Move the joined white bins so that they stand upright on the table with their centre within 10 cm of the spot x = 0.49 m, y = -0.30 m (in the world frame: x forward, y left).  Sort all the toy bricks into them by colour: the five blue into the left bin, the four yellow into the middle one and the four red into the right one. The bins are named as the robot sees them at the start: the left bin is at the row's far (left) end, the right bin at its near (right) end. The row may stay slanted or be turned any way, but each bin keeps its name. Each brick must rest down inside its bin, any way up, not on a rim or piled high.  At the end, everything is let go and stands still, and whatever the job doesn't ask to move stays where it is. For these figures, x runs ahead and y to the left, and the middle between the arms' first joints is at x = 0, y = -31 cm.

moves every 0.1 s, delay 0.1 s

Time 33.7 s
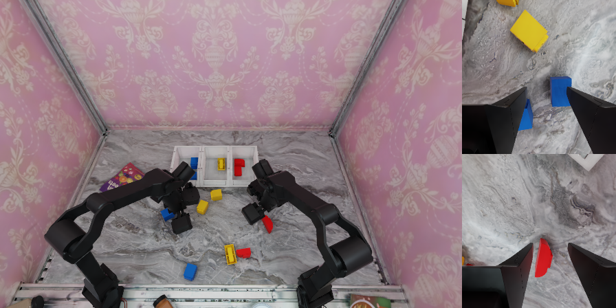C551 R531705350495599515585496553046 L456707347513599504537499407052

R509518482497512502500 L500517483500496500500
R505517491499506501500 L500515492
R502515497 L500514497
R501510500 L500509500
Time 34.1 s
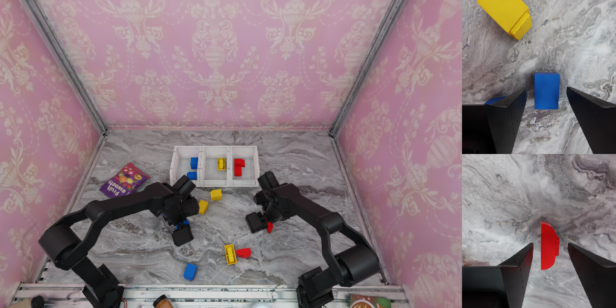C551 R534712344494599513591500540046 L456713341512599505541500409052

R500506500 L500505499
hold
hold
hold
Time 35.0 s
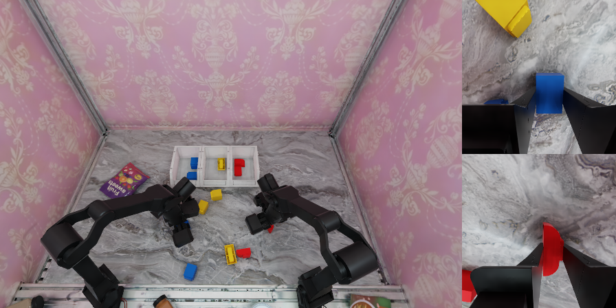C551 R534714344494599513591500540019 L455715341512599505541500409027

R500500500500500500482 L500500500500500500473
R500500500500500500482 L500500500500500500473
R500498500 L500498500
R500496500 L500496501
R500488501 L500485501
R501481500 L500474502
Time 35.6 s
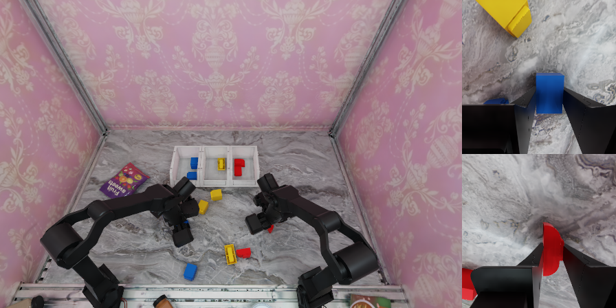C551 R534713344494599512591500541019 L455714341512599506541500409027

R498476505500496500490 L499471512502502501490
R495476510500492500490 L497474523504504502490
R489481522500483500490 L495476542507507503490
R484488531500477500490 L492480555508509505490
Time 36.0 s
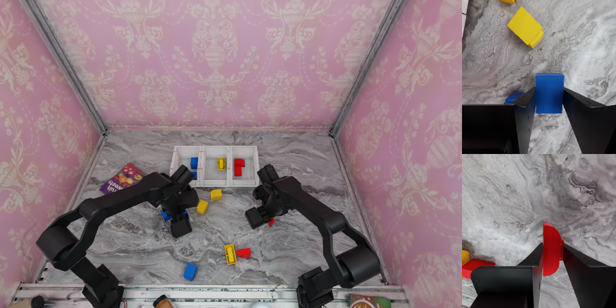C551 R533705346494599513589499545019 L455705346511599507538502408027

R480491541501470500490 L492479563509510506490
R478491545501466500490 L492479565509511507490
R477490547501465500490 L492478566509511507490
R476489547501464500490 L491479566509511507490
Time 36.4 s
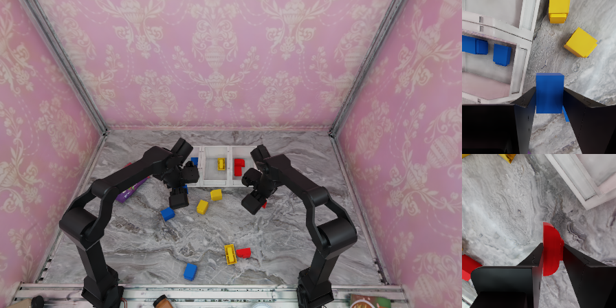C551 R525701364489599508561500580019 L452696373505598518522517404027

R477490546501465499490 L492485567509510506490
R477491545501466499490 L491491568509510506490
R482496539501472500490 L493505559507508505490
R485502534500477500490 L495515549505506504490
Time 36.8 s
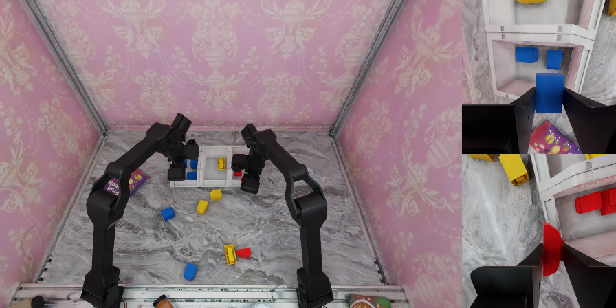C551 R516698382487599503517500598019 L449692400501596529507529405027

R490509526500485500490 L498524533502503502490
R493514520500491500490 L499527522
R497516513500496500490 L500524514
R499515508 L500520511
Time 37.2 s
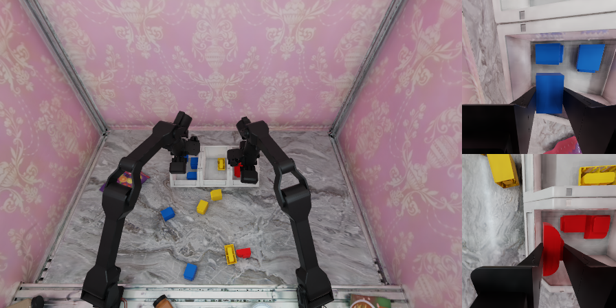C551 R512702392486599500498500600019 L448702412500595532502532405027

R500512506 L500515507
R499510505 L500511506
R499506503 L500506504
R500502501 L500503502
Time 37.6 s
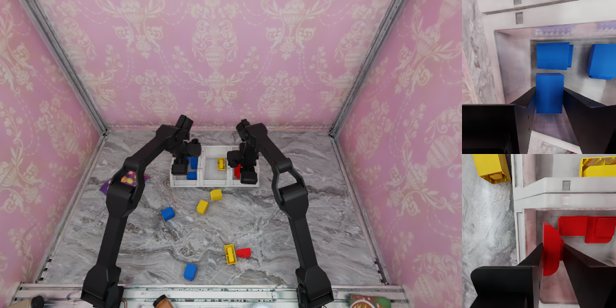C551 R512707394486599499498501600019 L448708414500595532502532405027

hold
hold
hold
hold
